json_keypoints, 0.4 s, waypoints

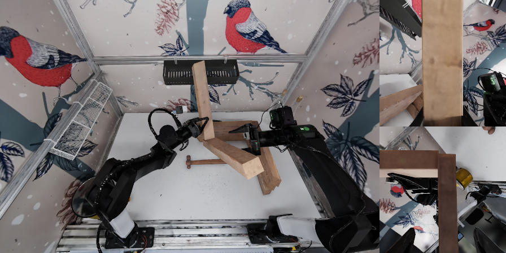R 269 -130 317, 13 93 -33, -67 -16 -72, 75. L 395 -28 311, 51 -83 23, -69 -24 68, 34. Camera -51 48 798, 64 -1 -77, -3 -100 -1
{"right": {"points": [253.1, -241.7, 356.3, 300.7, -121.9, 350.7, 237.0, -137.1, 282.6]}, "left": {"points": [333.4, 71.9, 283.7, 375.9, -34.1, 329.3, 413.5, -21.0, 292.4]}}

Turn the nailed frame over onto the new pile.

{"right": {"points": [256.1, -184.7, 331.6, 306.7, -66.3, 322.3, 242.3, -82.4, 254.1]}, "left": {"points": [334.0, 71.8, 281.5, 388.9, -30.3, 313.8, 402.6, -25.4, 300.1]}}
